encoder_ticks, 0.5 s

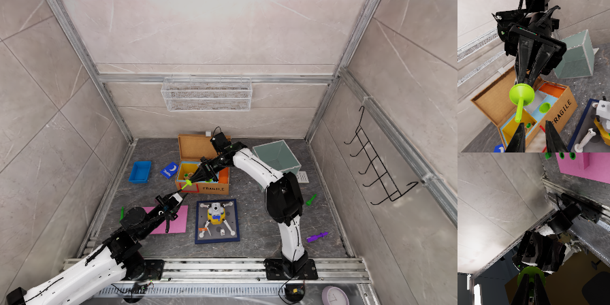R joints 36 117 104 -51 -73 65, 268 87 267, -46 85 -26, -45 -47 -76, 6. L joints -42 30 15 12 -4 29, 217 122 248, 78 -62 -6, -57 -67 -48, 20. Camera -131 -48 905, 65 -1 -76, 0 -100 1
2463,3376,3231,1463,1214,2785,6,1571,2391,2215,2190,1998,2383,20

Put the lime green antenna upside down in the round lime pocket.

2463,3376,3231,1463,1214,2785,0,1578,2398,2236,2216,2005,2379,20
